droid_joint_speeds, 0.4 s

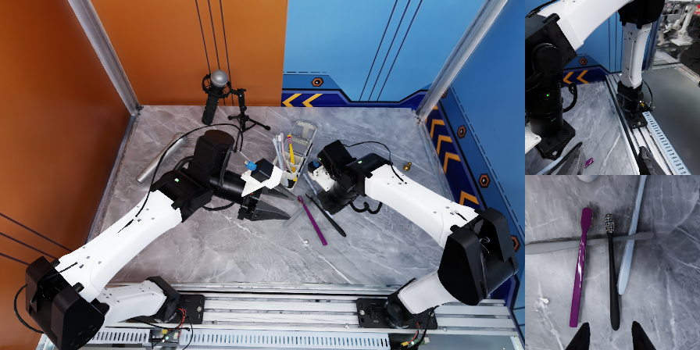R joints 32 91 67 -56 2 -5, 275 -144 109, 18 5 -98, 59 -80 7, 33. L joints -35 71 61 -20 67 28, 164 1 316, -24 -95 -21, -97 25 1, 42. Camera -98 44 849, 53 1 -85, 2 -100 0

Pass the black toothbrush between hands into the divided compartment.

[-0.05, 0.06, -0.01, -0.06, -0.03, -0.05, 0.64, 0.00, 0.00, 0.00, 0.00, 0.00, 0.00, 0.54]
